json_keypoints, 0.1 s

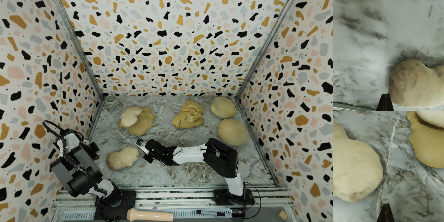R 244 178 64, 46 63 -63, 85 -51 11, 0. L 196 436 80, 11 -20 -97, 66 -72 22, 0. Camera -127 62 878, 64 -2 -77, -1 -100 2
{"right": {"points": [188.6, 102.2, 139.1, 235.1, 183.1, 62.9, 252.1, 172.9, 65.1]}, "left": {"points": [183.3, 460.1, 196.6, 202.9, 429.0, 82.0, 189.8, 443.5, 77.5]}}

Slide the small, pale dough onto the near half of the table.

{"right": {"points": [189.1, 102.9, 143.6, 236.5, 185.4, 69.8, 253.5, 175.2, 72.0]}, "left": {"points": [181.7, 459.8, 195.8, 200.2, 428.8, 80.9, 186.9, 443.1, 76.7]}}
